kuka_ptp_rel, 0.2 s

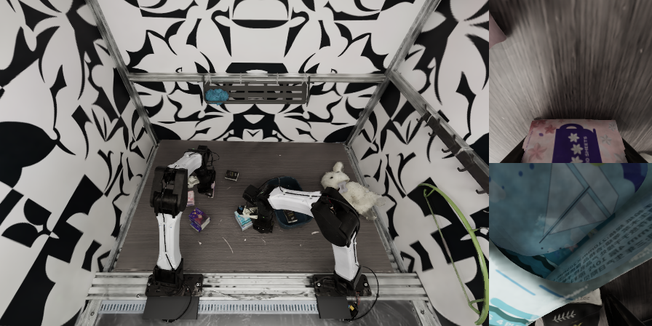R joints 50 116 77 -51 0 -24, 236 -30 15, -1 -1 -100, 96 -29 0, 60. L joints -8 127 95 -57 12 -94, 411 214 22, -3 -20 -98, 100 -5 -2, 64. Camera -124 64 897, 62 -1 -78, 0 -100 1

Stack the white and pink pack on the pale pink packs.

R: PTP_REL {A1 -0.03, A2 0.13, A3 0.14, A4 -0.30, A5 -0.30, A6 -0.04}
R: GRIP(49.8)
L: GRIP(59.1)
